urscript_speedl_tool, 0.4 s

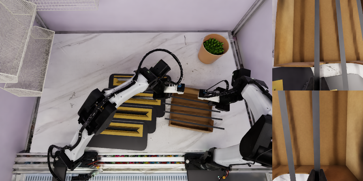R 369 799 223, -25 97 4, 20 2 98, 7. L 164 801 265, 59 80 -14, -20 -3 -98, 7. Camera 863, 0 94 34, 100 0 0

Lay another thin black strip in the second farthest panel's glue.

speedl(in_tool([0.022, 0.002, -0.057, -0.02, 0.00, 0.02]), a=5) # right
rq_move(249) # right
speedl(in_tool([0.033, 0.002, -0.055, 0.00, 0.00, 0.00]), a=5) # left
rq_move(249) # left
